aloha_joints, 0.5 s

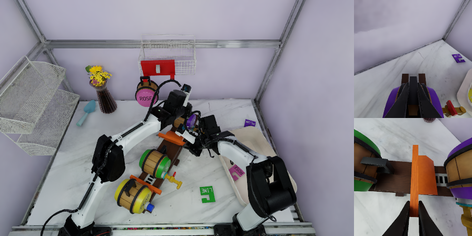R joints 19 91 58 -21 -26 -38, 347 -102 118, 35 59 -73, 89 -44 6, 14. L joints -41 137 128 -23 -11 -6, 525 -110 191, 75 -41 -52, -48 -88 0, 14. Camera -126 -55 884, 64 -1 -77, -2 -100 0
[-0.710, 2.398, 2.231, -0.396, -0.188, -0.110, 0.15, 0.338, 1.580, 1.017, -0.373, -0.457, -0.656, 0.15]

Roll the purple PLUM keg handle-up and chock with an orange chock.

[-0.711, 2.384, 2.201, -0.360, -0.190, -0.110, 0.13, 0.315, 1.652, 1.038, -0.296, -0.440, -0.662, 0.00]
